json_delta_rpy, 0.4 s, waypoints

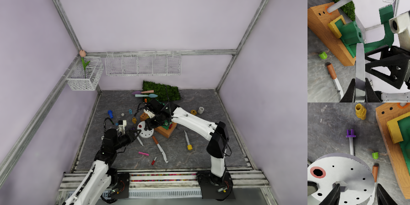R 273 78 175, 12 42 -90, 52 -80 -30, 53. L 233 146 178, 61 -74 -29, -8 -41 91, 12. Camera -113 59 888, 63 -1 -78, -2 -100 0

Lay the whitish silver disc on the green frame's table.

{"right": {"position": {"x": -0.1, "y": -0.6, "z": -2.0}, "rotation": {"roll": -0.4, "pitch": 0.3, "yaw": 0.0}, "grip": 0.57}, "left": {"position": {"x": 0.5, "y": -0.2, "z": 4.0}, "rotation": {"roll": -0.1, "pitch": -1.3, "yaw": -0.4}, "grip": 0.00}}
